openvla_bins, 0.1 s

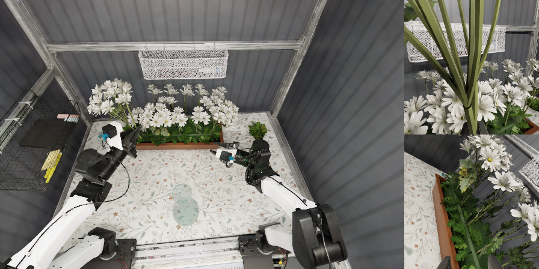R 50 53 765, -89 -32 32, 30 -95 -9, 30. L -238 -16 682, 45 -77 45, 89 36 -28, 5. Camera 880, 2 -63 -78

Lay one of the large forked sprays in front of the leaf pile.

120 130 113 115 118 129 85 135 129 120 127 137 140 9
